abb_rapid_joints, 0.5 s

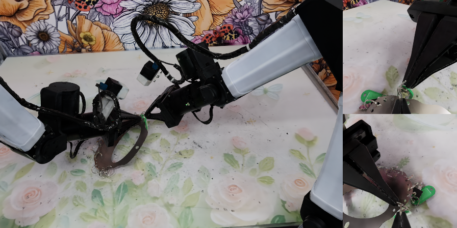R joints 32 102 49 9 -33 -14, 309 -2 70, 22 78 -58, 90 -39 -18, 1. L joints -28 106 27 56 33 8, 306 37 58, 43 -84 -34, -88 -48 7, 2. Camera -137 -39 512, 71 -3 -71, -6 -100 -2
T_ROB_R: MoveAbsJ [31.8,102.0,48.6,9.0,-33.0,-14.3], vmax, fine, tool0;
T_ROB_R: g_MoveTo 1.4;
T_ROB_L: MoveAbsJ [-28.3,106.3,27.1,55.9,32.8,8.4], vmax, fine, tool0;
T_ROB_L: g_MoveTo 2.1;

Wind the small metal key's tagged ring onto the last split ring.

T_ROB_R: MoveAbsJ [33.5,100.9,47.4,12.1,-24.1,-9.5], vmax, fine, tool0;
T_ROB_R: g_MoveTo 0.0;
T_ROB_L: MoveAbsJ [-28.5,106.2,26.8,56.3,32.6,8.4], vmax, fine, tool0;
T_ROB_L: g_MoveTo 0.0;
